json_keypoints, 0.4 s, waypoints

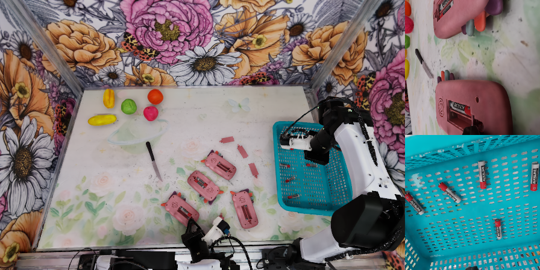R 308 -369 160, 0 -5 -100, 94 -34 1, 0. L 124 34 32, 83 24 -50, -39 -38 -84, 0. Camera 31 6 843, 48 -2 -88, -3 -100 1
{"right": {"points": [307.8, -363.9, 279.8, 298.3, -366.0, 159.8, 317.2, -372.8, 160.1]}, "left": {"points": [23.8, 5.1, 92.1, 119.9, 30.1, 24.1, 127.8, 37.6, 40.9]}}

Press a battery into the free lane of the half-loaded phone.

{"right": {"points": [327.4, -429.2, 286.0, 318.6, -435.7, 166.1, 338.0, -440.4, 166.6]}, "left": {"points": [25.1, 6.1, 83.5, 117.8, 33.3, 11.6, 126.1, 41.1, 28.1]}}
